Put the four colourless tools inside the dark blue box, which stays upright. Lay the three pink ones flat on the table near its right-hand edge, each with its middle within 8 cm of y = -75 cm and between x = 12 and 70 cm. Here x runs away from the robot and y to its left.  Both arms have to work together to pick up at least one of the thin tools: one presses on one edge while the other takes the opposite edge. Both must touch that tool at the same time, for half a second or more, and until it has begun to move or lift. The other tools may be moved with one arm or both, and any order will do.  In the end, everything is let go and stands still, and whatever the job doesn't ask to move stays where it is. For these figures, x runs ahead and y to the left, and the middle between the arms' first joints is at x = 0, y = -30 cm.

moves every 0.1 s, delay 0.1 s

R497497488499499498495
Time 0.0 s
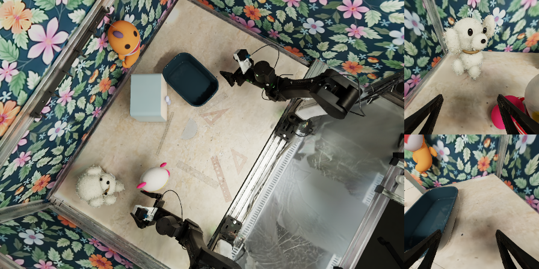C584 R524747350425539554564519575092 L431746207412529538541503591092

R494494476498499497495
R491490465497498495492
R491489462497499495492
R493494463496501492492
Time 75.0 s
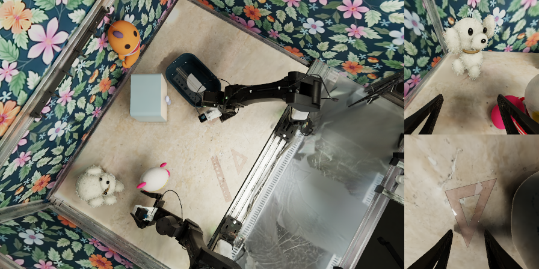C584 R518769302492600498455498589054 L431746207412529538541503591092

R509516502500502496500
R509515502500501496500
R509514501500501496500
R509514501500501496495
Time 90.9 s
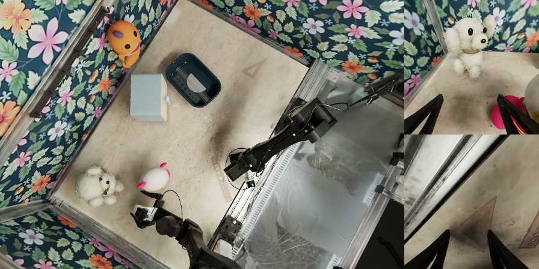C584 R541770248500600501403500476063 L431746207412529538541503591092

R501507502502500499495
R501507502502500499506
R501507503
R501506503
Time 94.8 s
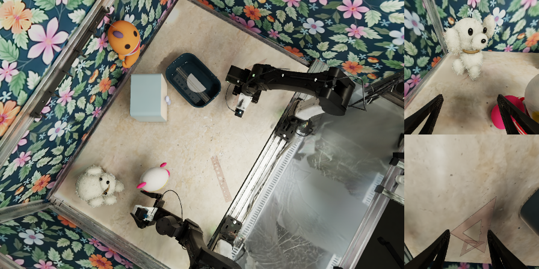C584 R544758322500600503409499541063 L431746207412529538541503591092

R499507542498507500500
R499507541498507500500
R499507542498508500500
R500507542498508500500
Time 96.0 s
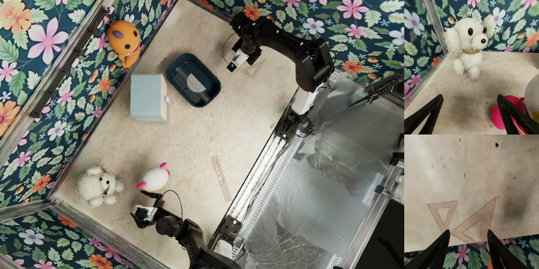C584 R544757365499600505427496568063 L431746207412529538541503591092

R504516517495506499500
R504517518495506499500
R504522513496504499500
R504524506496502499500
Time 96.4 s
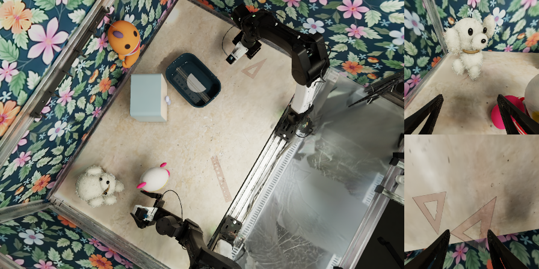C584 R544759370500600504430497571063 L431746207412529538541503591092

R502525503496501500500
R502522503497501500500
R503522502497501500500
R503522500497501500500
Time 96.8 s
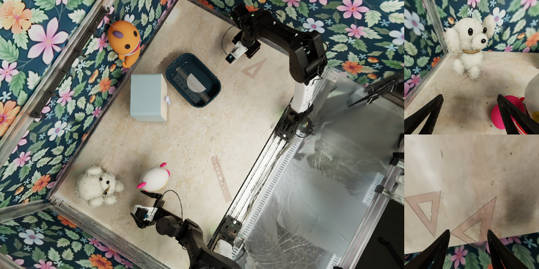C584 R544761371500600504430497571063 L431746207412529538541503591092

R504525499496501500500
R505527498496501499500
R505528498496501499500
R504525498496501499500
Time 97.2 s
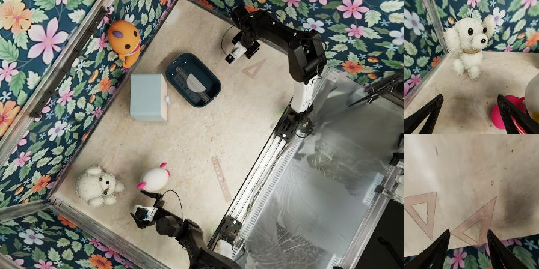C584 R544763372500600504430497571063 L431746207412529538541503591092

R504521498496501499500
R504518498496501500500
R505517498496501500500
R505517497496501500500
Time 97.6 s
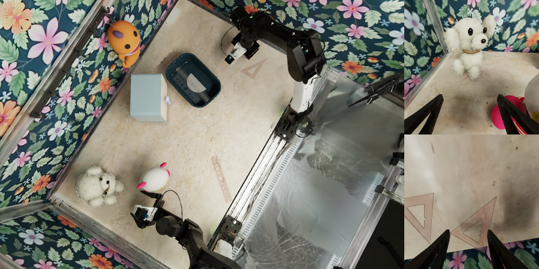C584 R544765372499600504430497571063 L431746207412529538541503591092

R505517497496501499516
R504515497496500499516
R502509498498500500511
R500503499
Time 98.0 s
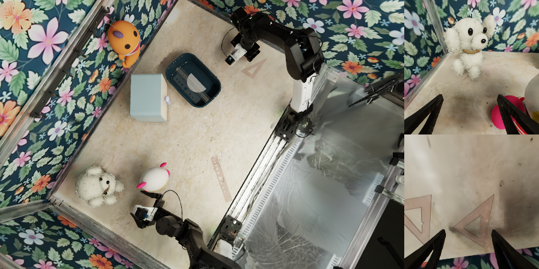C584 R545769371500600501431500572078 L431746207412529538541503591092

hold
R499498501
R500498501
R500498500
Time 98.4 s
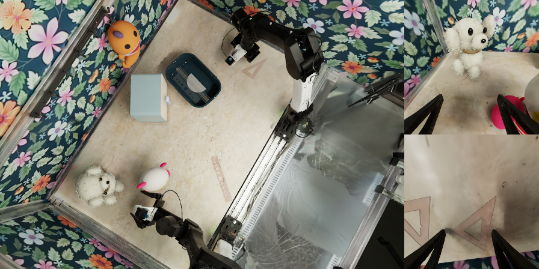C584 R545769371500600501431499572078 L431746207412529538541503591092

R500498500
R500498500
R500498500
R500498500
R500498500
R500498500
R500498500
R500498500
R500498500
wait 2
R500486500 L507502495498507499495
R500474500 L515504490496515497495
R498465492500504500495 L523505487494521496492
R494460486501507500495 L530506491493527495492
R492469473500513500492 L535511499492531494492
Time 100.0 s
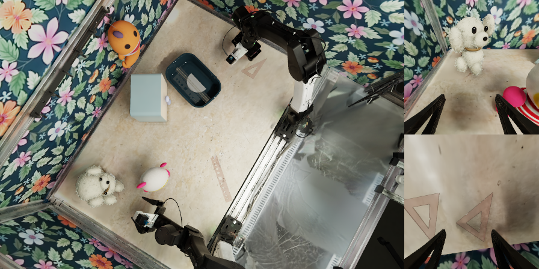C584 R545762370499600501433498574074 L434745200417531547551505586082

R489480462499518499492 L540516502492533492492
R489490456498522498492 L545519506492534491492
R491495454498524498492 L548519507492534491492
R491495457499526498492 L550516510492534491492
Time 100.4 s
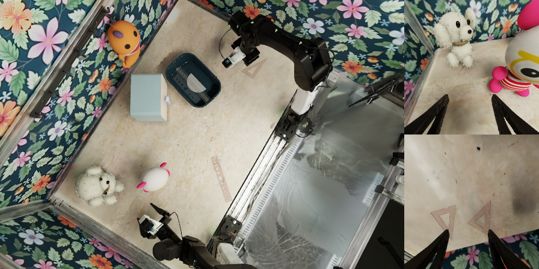C584 R541756357499600501444499583063 L443747198434539564571508570071

R490493459500527499495 L550513512493534492492
R490492460500527499500 L550509514494533493492
R490493460500526499500 L552510513494532492492
R491494460500525499500 L554510513494532491492
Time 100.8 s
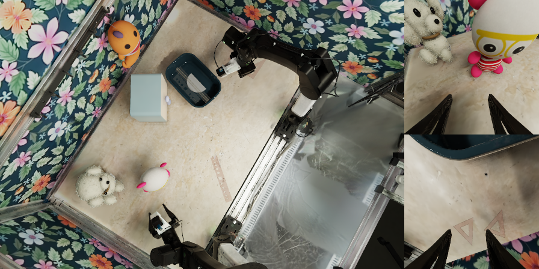C584 R537753344500600501462499593058 L454750200456548576589508546059

R491494460500525499500 L555508512495531491492
R491495460501525499500 L556507512495531492492
R490495460501526499500 L558507512496531491492
R490497462501529498500 L558507512496530492492
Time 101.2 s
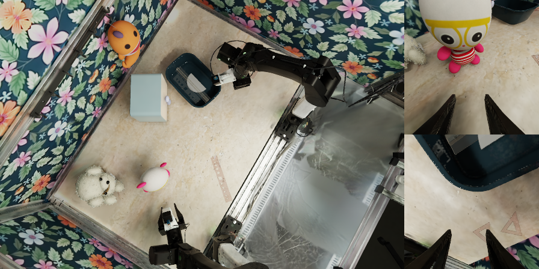C584 R534751330500600500480500598058 L466752203480556580598507519047

R491498464501532498500 L558506511496530492492
R491500464501533499500 L557504510496529495492
R491502463501533499500 L555503508495529497492
R490503462501531500500 L553503506494528498492
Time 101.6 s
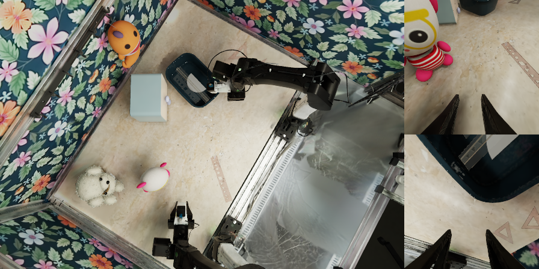C584 R530751317501600499506500600058 L480755206504561579599506490036

R489504462502529500500 L550503503493527499492
R488505462502527500500 L547502499493527500492
R487505462502526500500 L545502497492526501492
R487507462502526500500 L544502495492526501492
